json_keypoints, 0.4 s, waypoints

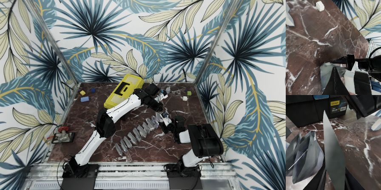R 310 -199 39, 67 53 -52, 62 -78 0, 32. L 353 -193 139, 2 -63 -78, -76 -51 39, 0. Camera -118 -58 894, 62 -1 -78, -1 -100 0
{"right": {"points": [230.0, -262.7, 101.1, 293.9, -178.5, 38.5, 326.6, -219.6, 38.7]}, "left": {"points": [350.8, -117.4, 232.6, 345.7, -197.8, 143.1, 361.0, -187.6, 135.3]}}

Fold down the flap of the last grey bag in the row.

{"right": {"points": [233.5, -267.2, 100.6, 305.3, -192.4, 38.7, 321.7, -212.7, 38.8]}, "left": {"points": [351.4, -117.7, 222.5, 346.4, -197.9, 132.8, 361.6, -187.5, 124.9]}}
